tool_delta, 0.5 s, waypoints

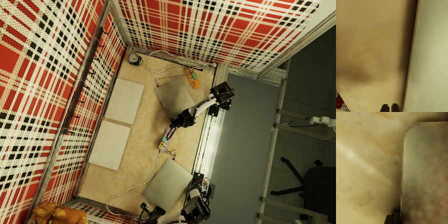R 115 1386 182, -2 100 3, -47 -4 88, 2. L -73 1359 -415, -6 100 -1, 56 5 82, 2. Camera 1406, 0 98 17, 100 0 0

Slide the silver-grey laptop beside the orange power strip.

R502525506487499503501 L472498501494496506499
